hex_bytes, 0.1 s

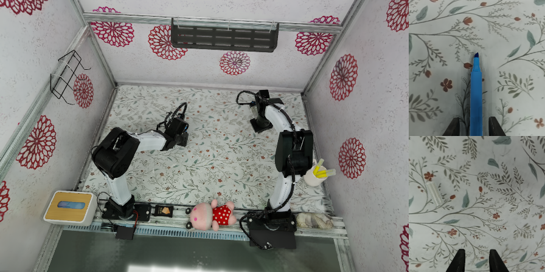R 284 878 588, 15 97 21, 93 -22 31, 25. L -110 939 582, 15 78 60, 97 1 -25, 29. Camera 983, 1 85 53, 100 -1 0

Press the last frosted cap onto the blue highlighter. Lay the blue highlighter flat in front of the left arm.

85A7DB8988817A276BBA7800800800800800800ADF
